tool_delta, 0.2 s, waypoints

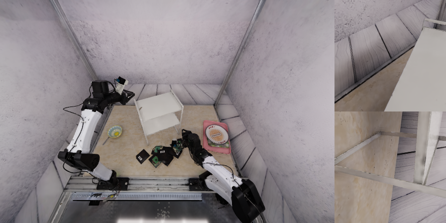R 118 733 426, -26 41 87, -11 -91 39, 50. L -226 461 555, 64 34 69, 73 0 -68, 12. Camera 893, 0 75 66, 100 0 0

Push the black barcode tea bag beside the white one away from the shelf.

R503499492500507496500 L502507478498500502499
